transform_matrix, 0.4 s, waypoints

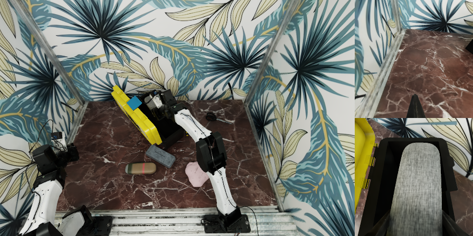R 535 18 168, 57 47 -68, 64 -77 1, 61. L 312 411 181, 86 14 -48, 17 -99 0, 0. Camera -86 -82 925, 60 -1 -80, -1 -100 0
right matrix: 0.518 0.640 0.568 0.535 0.436 -0.768 0.469 0.018 0.736 0.005 -0.677 0.168; gripper: 0.061
left matrix: 0.475 0.166 0.864 0.312 0.083 -0.986 0.144 0.411 0.876 0.003 -0.482 0.181; gripper: 0.000

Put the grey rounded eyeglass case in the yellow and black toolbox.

right matrix: 0.534 0.640 0.552 0.565 0.448 -0.768 0.458 0.047 0.717 0.002 -0.697 0.082; gripper: 0.051
left matrix: 0.474 0.167 0.864 0.312 0.082 -0.986 0.146 0.411 0.877 0.002 -0.481 0.181
